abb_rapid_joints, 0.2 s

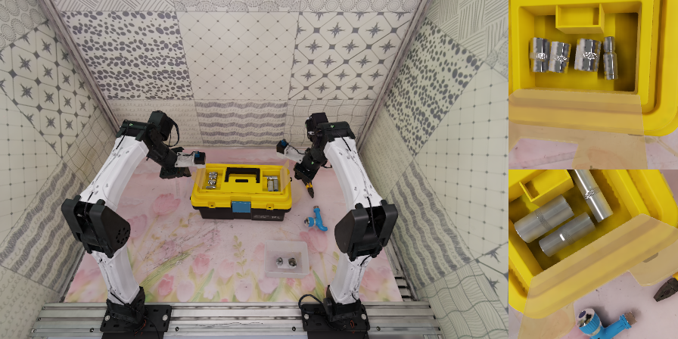R joints 10 107 116 -86 -13 -48, 373 -205 237, 19 27 -95, 85 -53 2, 0. L joints -12 110 118 -83 18 79, 385 173 233, 17 -36 -92, -98 3 -19, 0. Camera -140 -52 873, 65 -1 -76, 0 -100 0
T_ROB_R: MoveAbsJ [9.6,106.7,116.2,-85.7,-13.2,-47.8], vmax, fine, tool0;
T_ROB_R: g_MoveTo 0.0;
T_ROB_L: MoveAbsJ [-12.4,109.9,118.4,-83.4,17.6,79.2], vmax, fine, tool0;
T_ROB_L: g_MoveTo 0.0;

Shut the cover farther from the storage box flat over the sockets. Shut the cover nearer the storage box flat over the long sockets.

T_ROB_R: MoveAbsJ [15.1,107.6,117.5,-84.3,-13.2,-42.0], vmax, fine, tool0;
T_ROB_L: MoveAbsJ [-17.8,110.1,119.6,-81.7,15.2,74.1], vmax, fine, tool0;
